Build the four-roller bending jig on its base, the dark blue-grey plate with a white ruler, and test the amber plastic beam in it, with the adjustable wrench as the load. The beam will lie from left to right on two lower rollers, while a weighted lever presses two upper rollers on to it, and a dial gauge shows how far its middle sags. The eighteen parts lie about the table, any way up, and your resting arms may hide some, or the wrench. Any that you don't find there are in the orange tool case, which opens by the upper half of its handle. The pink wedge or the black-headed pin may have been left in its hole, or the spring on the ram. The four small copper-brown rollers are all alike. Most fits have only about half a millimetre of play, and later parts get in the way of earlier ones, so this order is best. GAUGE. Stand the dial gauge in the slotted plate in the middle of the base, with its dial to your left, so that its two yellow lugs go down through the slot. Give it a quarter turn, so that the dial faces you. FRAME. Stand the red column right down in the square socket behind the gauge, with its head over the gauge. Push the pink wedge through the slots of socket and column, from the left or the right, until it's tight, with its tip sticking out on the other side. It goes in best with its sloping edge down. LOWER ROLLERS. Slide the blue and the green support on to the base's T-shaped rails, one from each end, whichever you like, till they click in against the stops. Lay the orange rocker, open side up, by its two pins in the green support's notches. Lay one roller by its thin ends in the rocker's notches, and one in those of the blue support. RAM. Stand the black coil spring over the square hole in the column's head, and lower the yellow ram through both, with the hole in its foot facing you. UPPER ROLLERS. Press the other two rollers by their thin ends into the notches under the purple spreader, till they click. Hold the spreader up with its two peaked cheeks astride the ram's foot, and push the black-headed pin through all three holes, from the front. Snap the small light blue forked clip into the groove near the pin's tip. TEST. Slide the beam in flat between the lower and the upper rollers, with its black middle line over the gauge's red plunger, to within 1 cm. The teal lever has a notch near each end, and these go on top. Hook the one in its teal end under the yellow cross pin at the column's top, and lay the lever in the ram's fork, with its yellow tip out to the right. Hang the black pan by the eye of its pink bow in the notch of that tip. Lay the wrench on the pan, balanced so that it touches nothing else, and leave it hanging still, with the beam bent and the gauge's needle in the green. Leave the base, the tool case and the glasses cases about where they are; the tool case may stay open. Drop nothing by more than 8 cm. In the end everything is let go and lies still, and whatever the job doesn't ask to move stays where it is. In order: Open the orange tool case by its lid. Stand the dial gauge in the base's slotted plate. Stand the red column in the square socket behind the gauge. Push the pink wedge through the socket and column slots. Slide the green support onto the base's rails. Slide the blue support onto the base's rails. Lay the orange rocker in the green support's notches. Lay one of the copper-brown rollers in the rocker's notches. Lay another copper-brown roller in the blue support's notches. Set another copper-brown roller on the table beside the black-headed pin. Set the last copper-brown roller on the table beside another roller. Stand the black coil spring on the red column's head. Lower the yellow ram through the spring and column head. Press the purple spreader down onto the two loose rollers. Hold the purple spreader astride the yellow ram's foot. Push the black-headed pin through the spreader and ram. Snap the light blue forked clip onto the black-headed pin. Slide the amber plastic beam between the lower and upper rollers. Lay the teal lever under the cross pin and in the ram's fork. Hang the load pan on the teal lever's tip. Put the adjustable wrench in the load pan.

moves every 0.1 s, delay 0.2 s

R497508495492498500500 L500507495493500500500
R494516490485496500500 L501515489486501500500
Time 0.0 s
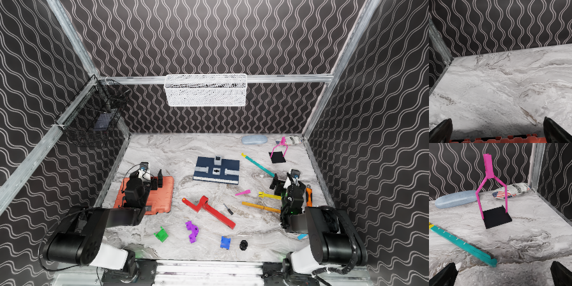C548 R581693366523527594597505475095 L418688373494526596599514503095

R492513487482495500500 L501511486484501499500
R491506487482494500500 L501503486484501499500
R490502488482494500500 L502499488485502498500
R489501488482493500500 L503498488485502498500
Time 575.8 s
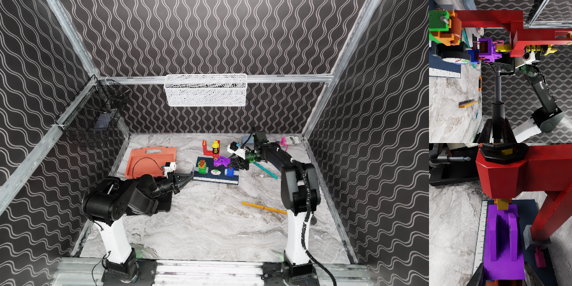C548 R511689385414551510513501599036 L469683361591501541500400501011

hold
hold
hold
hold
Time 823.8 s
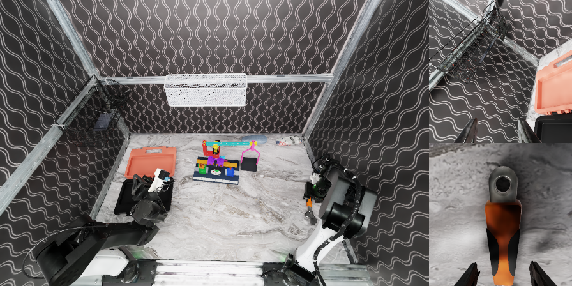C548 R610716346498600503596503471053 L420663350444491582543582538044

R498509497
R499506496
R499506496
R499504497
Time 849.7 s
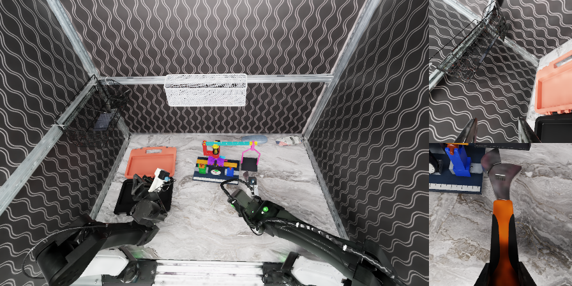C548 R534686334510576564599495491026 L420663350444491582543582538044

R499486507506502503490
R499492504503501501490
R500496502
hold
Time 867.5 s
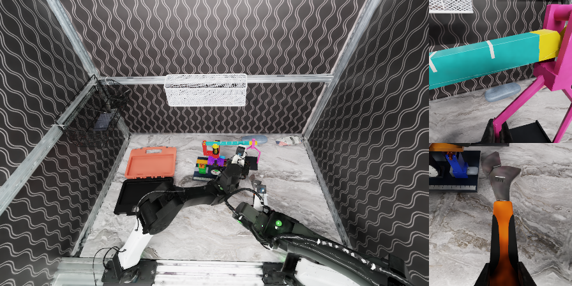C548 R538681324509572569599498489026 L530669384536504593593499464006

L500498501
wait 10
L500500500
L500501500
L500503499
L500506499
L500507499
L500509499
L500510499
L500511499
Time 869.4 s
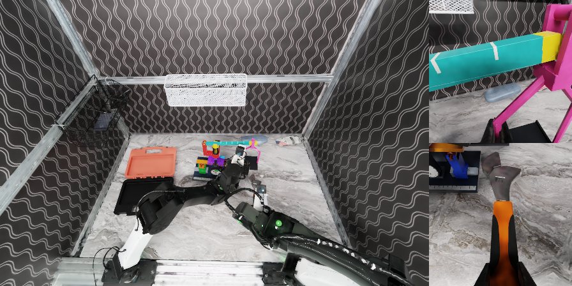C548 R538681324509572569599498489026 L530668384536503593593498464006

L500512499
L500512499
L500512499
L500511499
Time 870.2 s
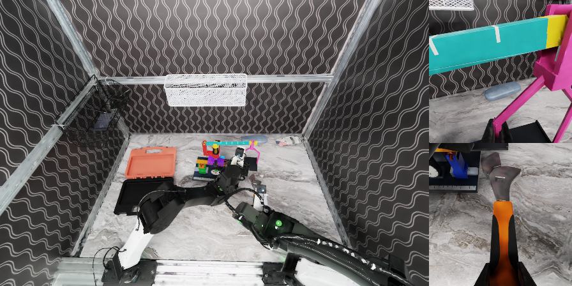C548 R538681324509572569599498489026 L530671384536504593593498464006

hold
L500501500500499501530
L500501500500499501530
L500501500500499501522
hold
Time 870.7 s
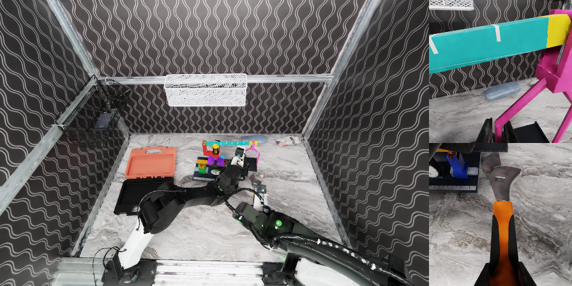C548 R538681324509572569599498489026 L530671384536504593593498464035

hold
L499498501
L499498498
L499497495
L496496489
L494496484501500500500
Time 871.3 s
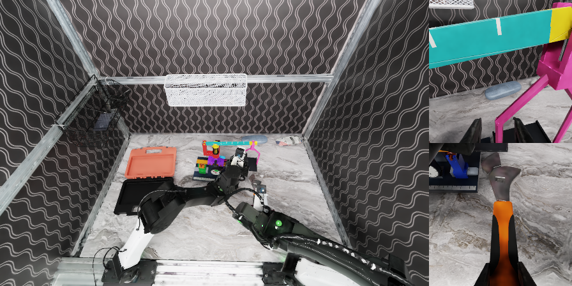C548 R538681324509572569599498489026 L529671384535504594594499465035

L491495475
L488484471502500497500
L480473469502498496500
L473466470502497495500
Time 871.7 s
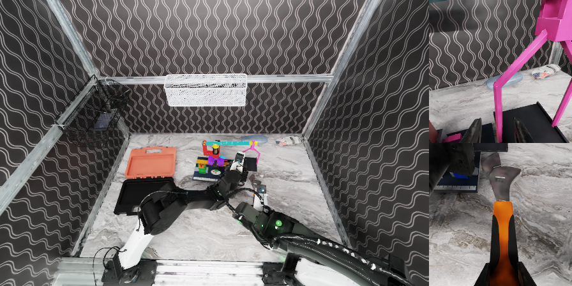C548 R538681324509572569599498489026 L527679377535510593593503465035

L462468477500495495500
L456474483499493497500
L454480488497493498500
L453485488496493499500
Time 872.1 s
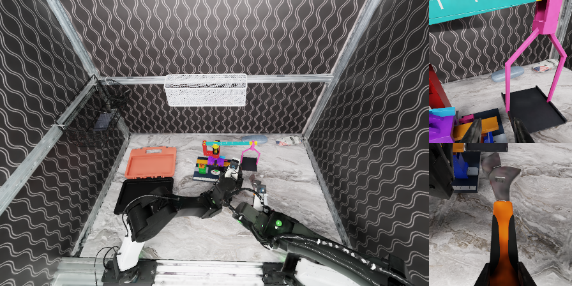C548 R538681324509572569599498489026 L517674369532510594595503468035

L450488489495493500500
L448490490494492501500
L462491493496494500500
L462493492496494501500
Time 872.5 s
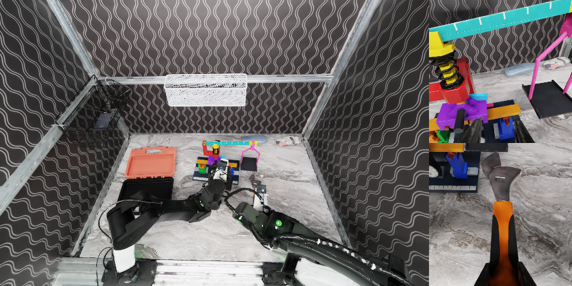C548 R538681324509572569599498489026 L503672366526515595596503474035

L459496491495494502500
L450497488493493503500
L460493492495494501500
L461493491496494501500
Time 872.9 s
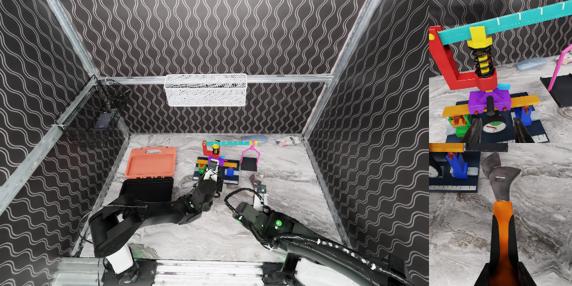C548 R538681324509572569599498489026 L494672364521520596597505477035

L458498490495494502500
L450501487493493504500
L460498490495494502500
L461496489495494501500
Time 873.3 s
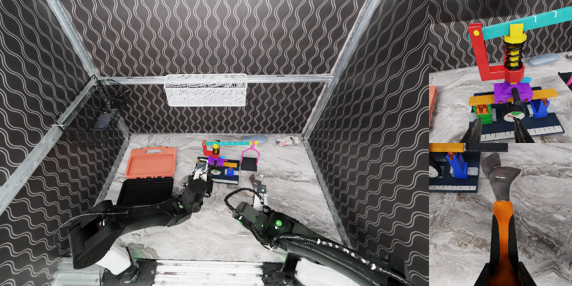C548 R538681324509572569599498489026 L483670362516524596598506483035

L459501488494494502500
L450503486493494504500
L462501489494495503500
L463501488494496502500
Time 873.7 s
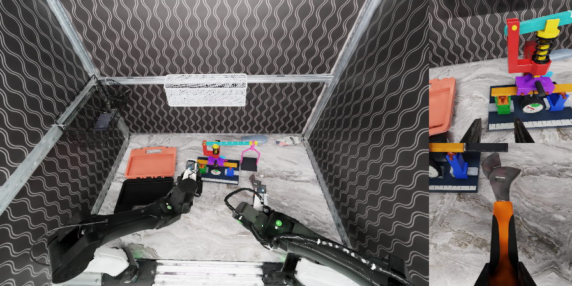C548 R538681324509572569599498489026 L471669360509528596599507488035

L462504487493496503500
L453505485492495503500
L465503487494497502500
L466504486494497502500
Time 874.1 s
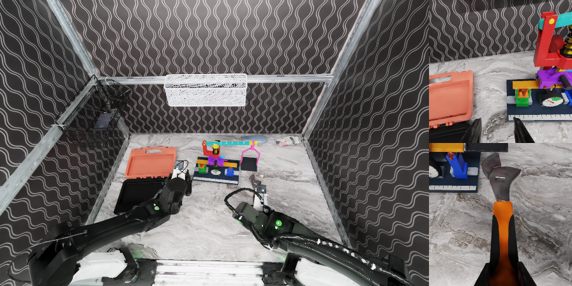C548 R538681324509572569599498489026 L459667358503532595599509494035

L464507485492497503500
L455506484492496504500
L453502484492496503500
L454503483492496503500
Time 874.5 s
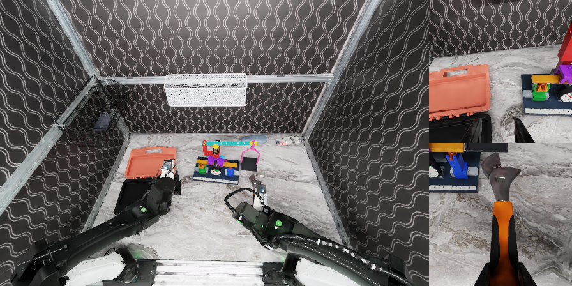C548 R538681324509572569599498489026 L448666356497536593599510499035

L461506484492498504500
L465508485493498504500
L470508486493499504500
L474507488494499503500
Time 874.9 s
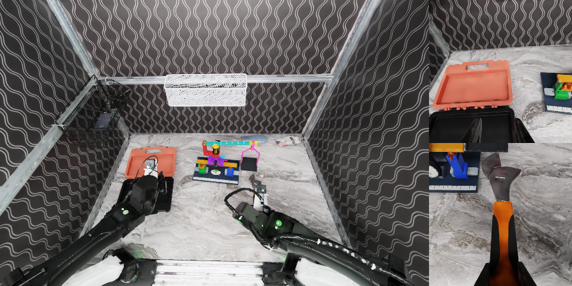C548 R538681324509572569599498489026 L434663354490539592599511506035

L484506490495501502500
L488505491496501502500
L489503492497501501500
L487501492
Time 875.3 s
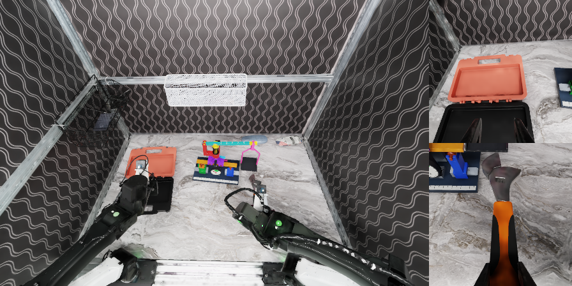C548 R538681324509572569599498489026 L427664352487542590599513508035

L488499493499500501500
L491500493
L492500494499500501500
L491499494
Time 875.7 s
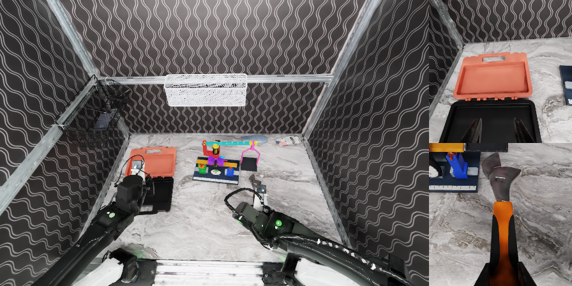C548 R538681324509572569599498489026 L423664351485543589599514510035

L491498494500499500500
L493498495
L497498495
L498498496
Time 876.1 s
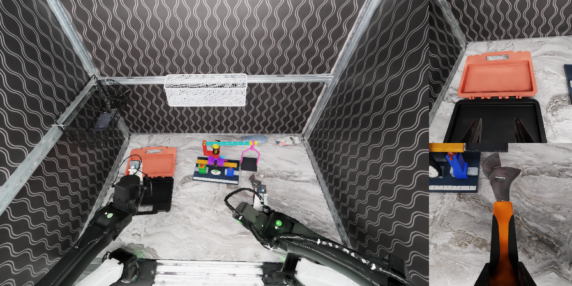C548 R538681324509572569599498489026 L421664351484543589598514511035

L499499496
L499498496
L499498496
L498499496
L499500497
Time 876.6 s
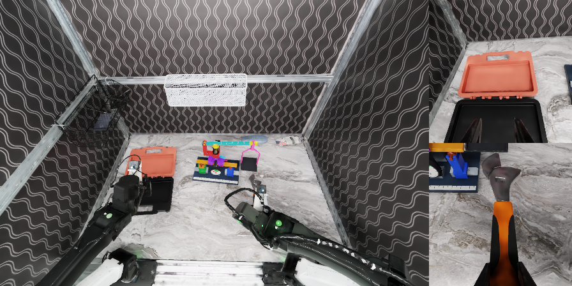C548 R538681324509572569599498489026 L421663351484543589598514511035

L500502498
L500503499
L500503500
L500502500
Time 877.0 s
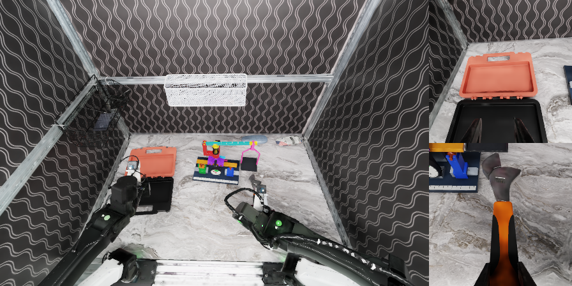C548 R538681324509572569599498489026 L421663350484543589598514511035

L500502500
hold
hold
hold
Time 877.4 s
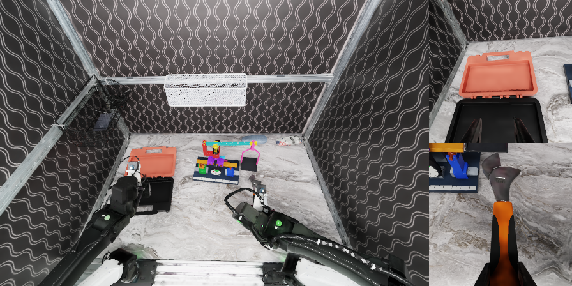C548 R538681324509572569599498489026 L421663350485543589598514510035

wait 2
R497500503502500501490
R494499507503500502490
R491500511504500502490
R489500514505500502490
R488500515506500501490
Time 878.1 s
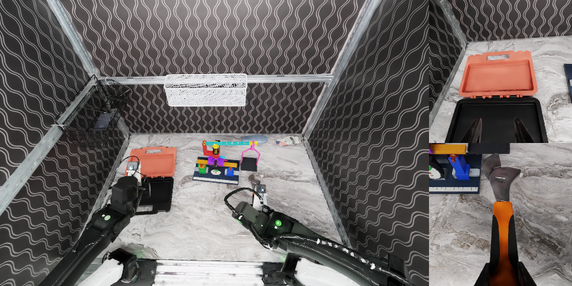C548 R536681326507571570599501489026 L421664350485543589598514510035

R488500516506500501490
R491500517506500500490
R494500518505500500490
R498499519504500499490
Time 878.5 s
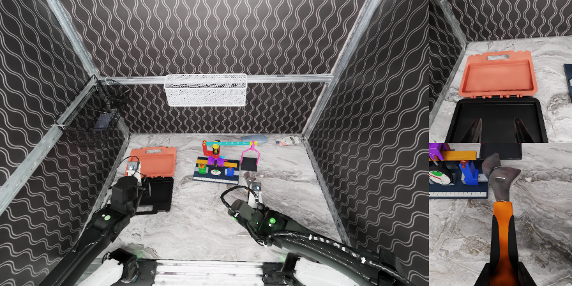C548 R532681329505569572599503490026 L421664350485543589598514510035

R500500520503500499490
R501500519
R500500519
R498500516
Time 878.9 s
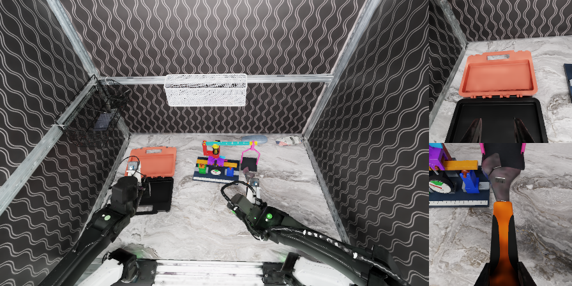C548 R533681335508567574599502488026 L421664350485543589598514510035

R497501515
R495500514500497502490
R495500513500497502490
R494499510501497502490
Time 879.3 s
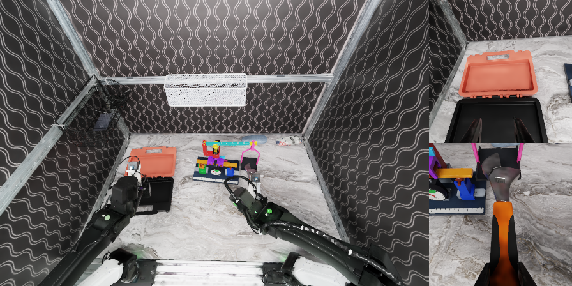C548 R534682339510567574599500487026 L421664350485543589598514510035

R493498510501497503490
R493497511501498503490
R494497511501498503490
R495497510501498503490
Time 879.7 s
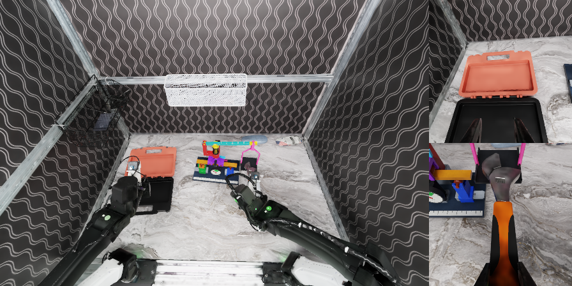C548 R535682342510567574599499487026 L421663350485543589598514510035

R495496509501498503490
R494496507501498503490
R493497505501498503490
R493497504501498504490
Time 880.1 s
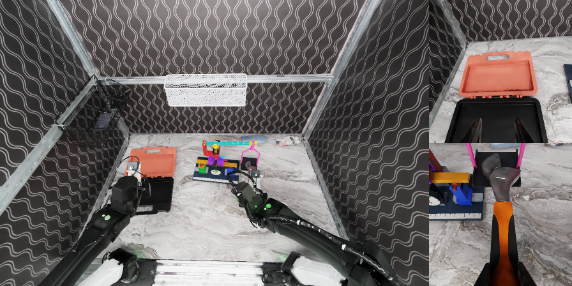C548 R535682344511567573599499487026 L421663350485543589598514510035

R493497504501498504490
R493497504501498504490
R494497503501498503490
R496497502
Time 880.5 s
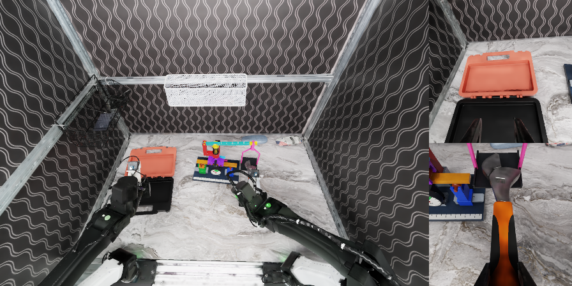C548 R534682344509567574599501488026 L421663350484543589598514510035

R498498502
hold
hold
hold
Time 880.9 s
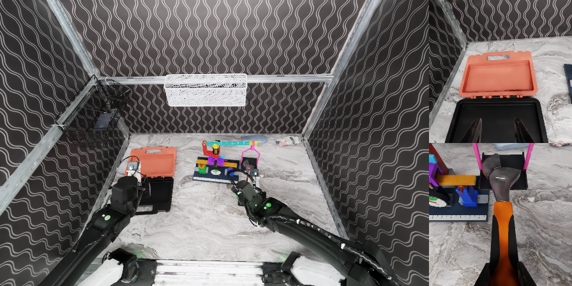C548 R534682345507567574599502489026 L421663350484543589598514511035

hold
R500500501
R500500502
R501500505
R502500508501500500490
R502501509
R501501509
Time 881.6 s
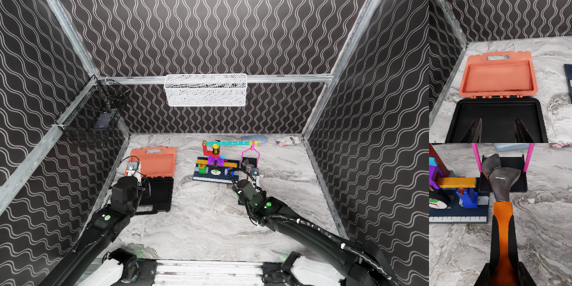C548 R534682346507567574599502488026 L421663350484543589598514511035

R500501509
R499501509
R499501509
R498500510
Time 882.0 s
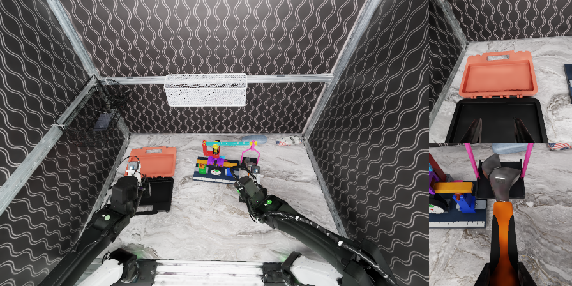C548 R535682349508566574599502488026 L421663350484543589598514511035

R498500510
R498500510
R498500510
R498501510
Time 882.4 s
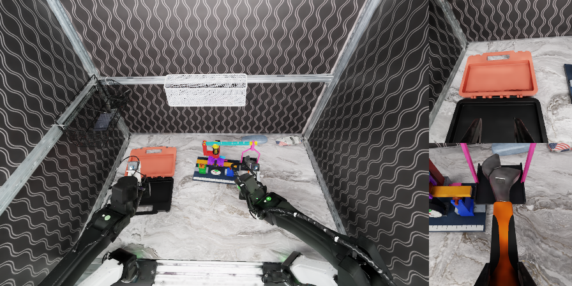C548 R536682352508566574599502488026 L421663350484543589598514511035

R498500510
R498500510
R498500512
R498500514
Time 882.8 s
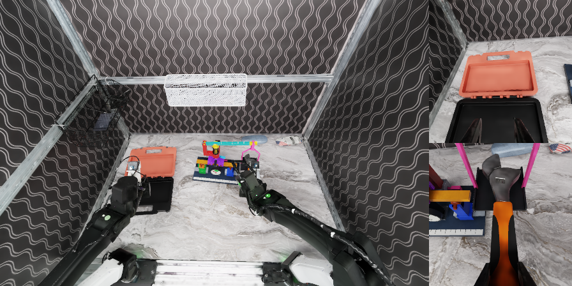C548 R536682354508567574599501488026 L421663350484543589598514511035

R498500516501498502490
R497500518
R497500519
R496499520
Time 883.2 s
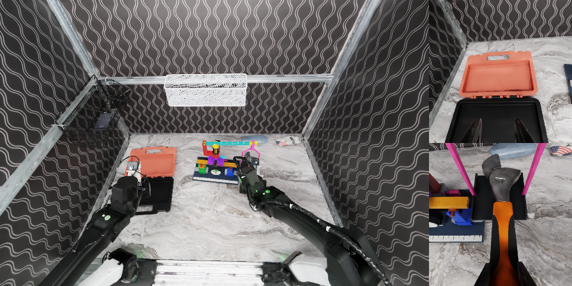C548 R537683359508567574599502488026 L421663350484543589598514511035

R496499514
R496499512
R496499511
R497500512
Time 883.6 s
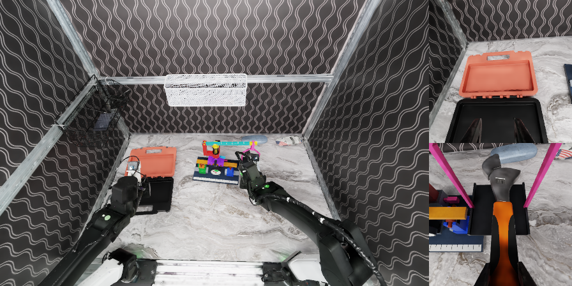C548 R537683364507567574599502488026 L421663350484543589598514511035

R497501512
R497501511
R497501510501499501490
R497501509
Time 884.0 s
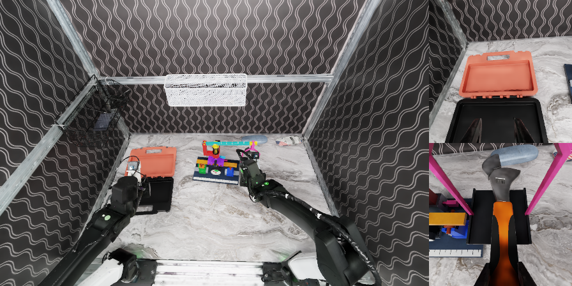C548 R538684366508567574599502488026 L421663350484543589598514511035

R497502508
R497501506
R497500504
R496499503
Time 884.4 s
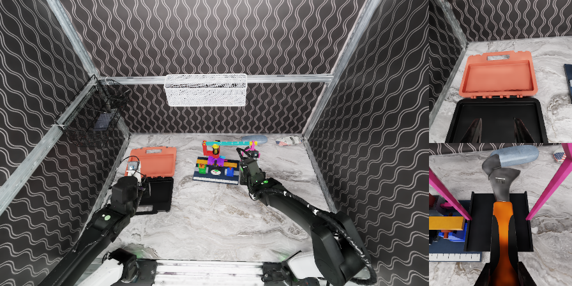C548 R538685368508567574599501488026 L421663350484543589598514511035

R496499503
R496499502
R496499502
R497499502
R498500502
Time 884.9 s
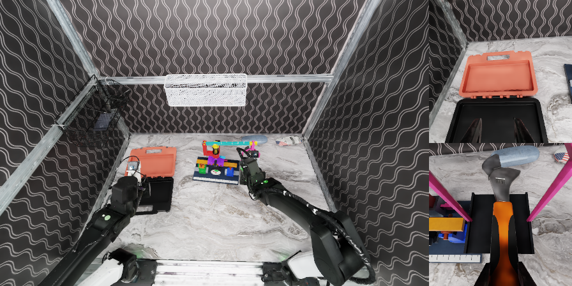C548 R538684368507566574599502489026 L421663350484543589598514511035

hold
hold
hold
hold
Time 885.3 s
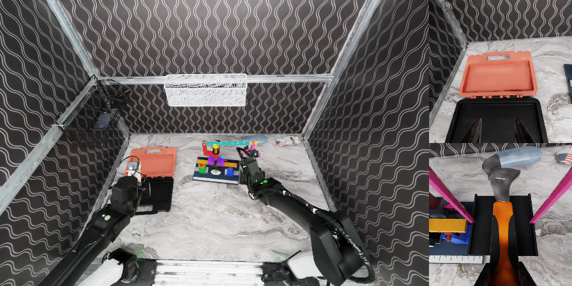C548 R537684369506566575599503489026 L421663350484543589598514511035

hold
R499500499501501501490
R498501498503501502490
R498505498503501502490
R499509496502501501490
R501515494
R502518493
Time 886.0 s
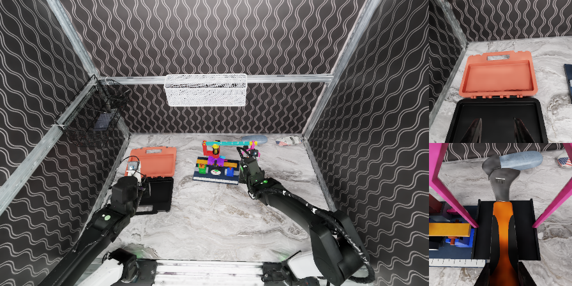C548 R536683370505563577599505489026 L421663350484543589598514511035

R502519493
R502519494
R502519494
R503519494
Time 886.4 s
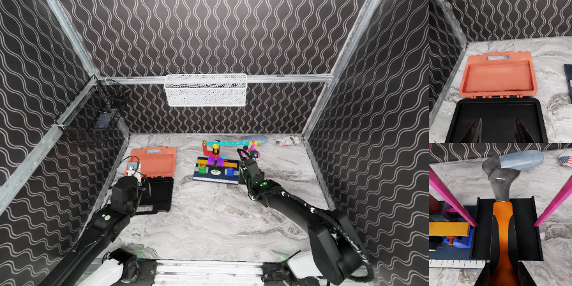C548 R536686370505563577599506490026 L421663350484543589598514511035

R503520493
R504522492497501499490
R504523492497502499490
R504523491497502498490
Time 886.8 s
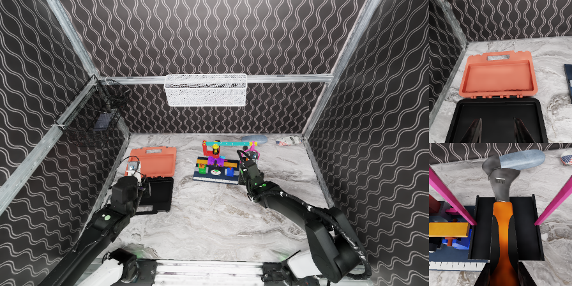C548 R536688371504562578599506490026 L421663350484543589598514511035

R505523491497502498490
R505523491497502498490
R505523491497502498490
R506524491496502498490
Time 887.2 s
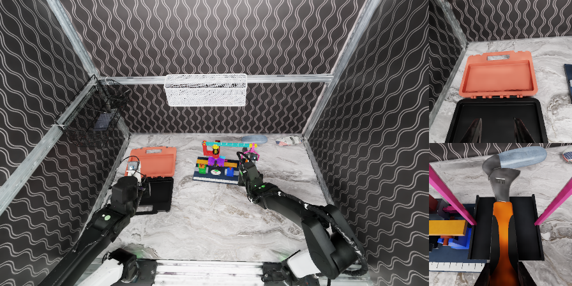C548 R536691371504562579599507490026 L421663350484543589598514511035

R506525490496502498490
R507525489496502498490
R507525488496502498490
R507525488495502497490
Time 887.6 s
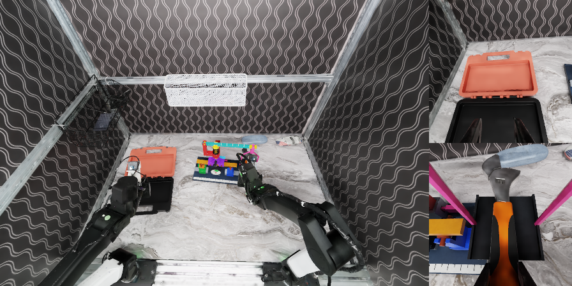C548 R536693371504561579599507490026 L421663350484543589598514511035

R507523488495502497490
R507521488494502497490
R508520487494502497490
R508520487494501497490
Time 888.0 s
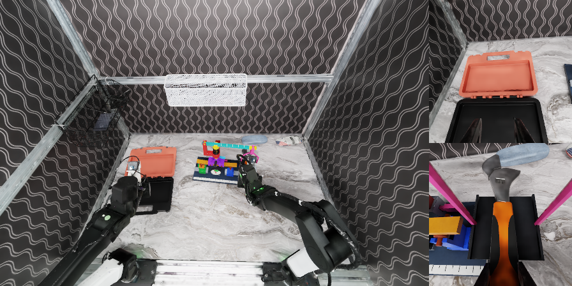C548 R535694372504561579599507490026 L421663350484543589598514511035

R508520487494501497490
R508520487494501497490
R507518488494501497490
R505513491496501498490
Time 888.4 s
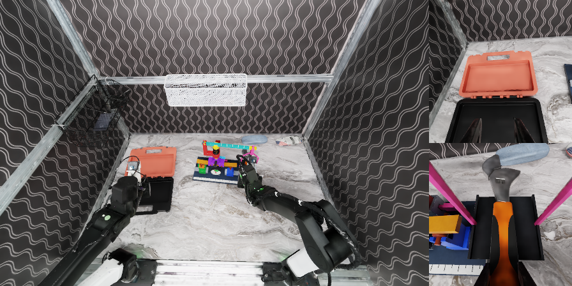C548 R536696370504562578599506489026 L421663350484543589598514511035

R504509494497501499490
R503507495497501499490
R502505496
R501504497
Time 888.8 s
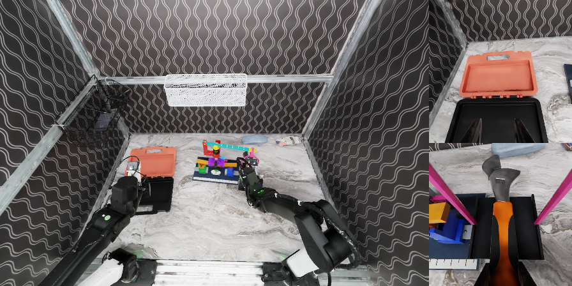C548 R537698369506563578599506488026 L421663350484543589598514511035

R501504497
R500503498
R500503498
R500502499
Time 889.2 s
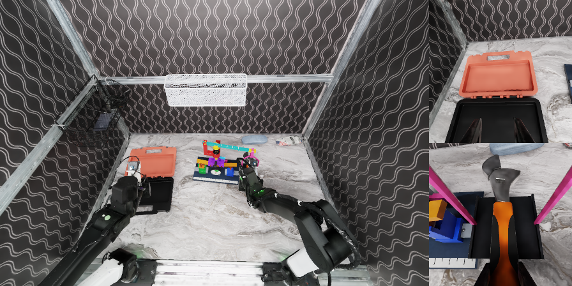C548 R537699369506564577599505488026 L421663350484543589598514511035

hold
hold
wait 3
R499500500500500500522
R499500500500500500522
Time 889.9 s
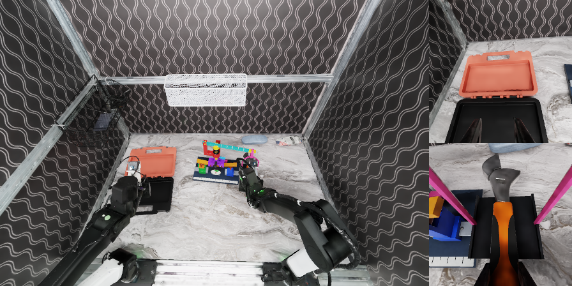C548 R538699368506564576599505488026 L421663350484543589598514511035

R499499500500500500520
R499498501
R499498501
R499497502
